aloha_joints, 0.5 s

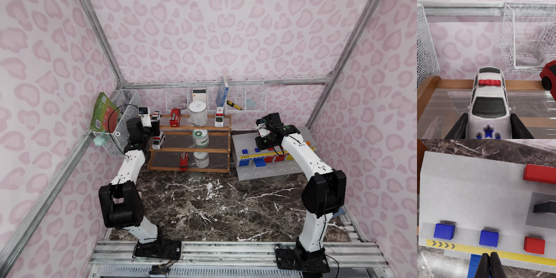R joints 16 110 105 -54 -2 -3, 465 -165 197, 48 17 -86, 34 -94 0, 0. L joints 13 90 73 4 12 2, 502 387 310, 97 1 -24, 1 -100 2, 39. Camera -133 25 898, 66 9 -74, 8 -100 -5
[0.228, 1.578, 1.281, 0.063, 0.214, 0.040, 0.44, 0.279, 1.914, 1.831, -0.942, -0.028, -0.061, 0.00]

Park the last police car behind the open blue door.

[0.248, 1.510, 1.330, -0.062, 0.250, 0.050, 0.00, 0.250, 1.770, 1.603, -0.812, -0.160, -0.163, 0.63]
